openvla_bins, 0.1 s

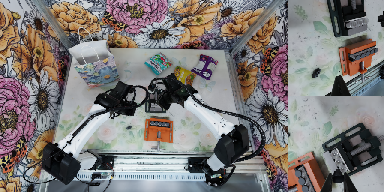R 83 30 832, -41 20 89, 51 -76 40, 18. L -56 77 788, 41 26 87, 89 8 -45, 0. Camera 912, 1 -35 -94

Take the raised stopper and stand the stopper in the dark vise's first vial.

129 129 132 124 140 126 36 125 128 131 133 118 133 0
